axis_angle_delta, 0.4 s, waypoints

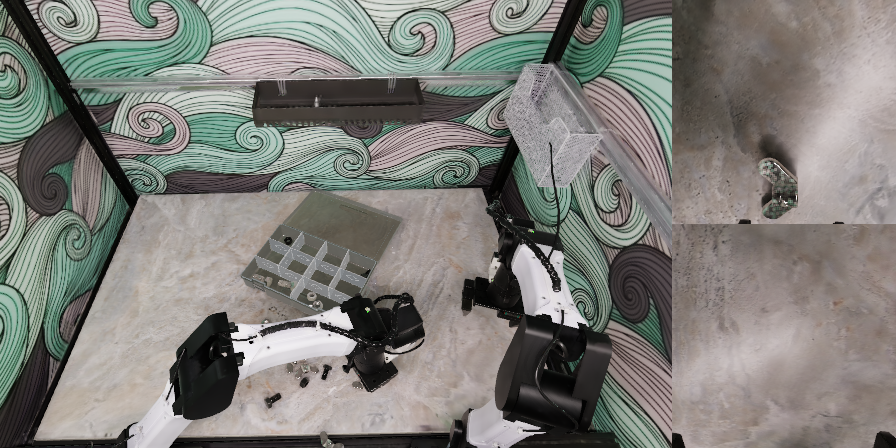R 248 -387 118, -1 1 -100, -30 -95 0, 93. L 155 -132 58, 4 -9 -99, -86 -50 2, 41. Camera -131 -66 881, 65 0 -76, -2 -100 -2

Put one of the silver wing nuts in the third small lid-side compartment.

left position: -0.4 1.1 -4.4; rotation: 0.93 0.35 0.08 6.2; gripper: 4.1
